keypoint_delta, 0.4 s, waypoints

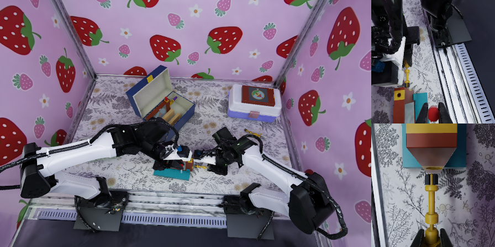R 115 831 327, -40 92 5, 14 1 99, 18. L -11 696 281, 71 68 -18, -25 0 -97, 11. Camera 911, 1 83 56, 100 -1 0

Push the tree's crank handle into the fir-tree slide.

R498498502504501519499500484 L500500500502500511497500489
